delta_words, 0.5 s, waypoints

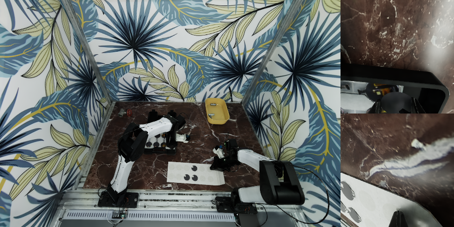R 256 856 320, -50 86 4, 86 50 -5, 0. L 14 828 455, 4 100 -2, 9 -2 -100, 32. Camera 870, 0 75 66, 100 -1 0

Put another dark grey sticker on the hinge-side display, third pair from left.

R right 5 down 8 near 8 tipnear 2 tipright 2 L left 28 up 28 away 46 tipaway 1 ccw 43 tipleft 1 close 5
